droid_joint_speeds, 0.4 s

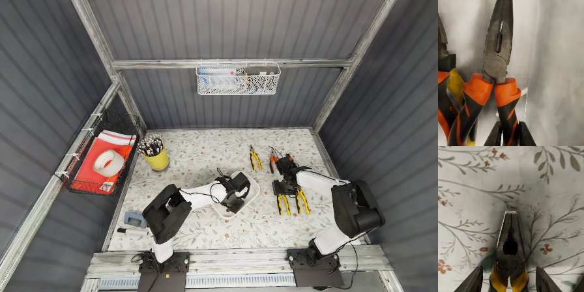R joints 14 96 51 -36 5 15, 292 -241 19, 16 -4 -99, -1 -100 4, 51. L joints -52 105 66 -38 4 -8, 220 4 37, 9 -22 -97, -71 -70 10, 15. Camera -89 76 884, 62 -1 -78, -2 -100 -1

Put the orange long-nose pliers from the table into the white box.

[0.00, -0.24, 0.36, -0.55, -0.01, 0.01, 0.42, -0.01, -0.01, -0.01, 0.01, -0.01, 0.00, 0.66]
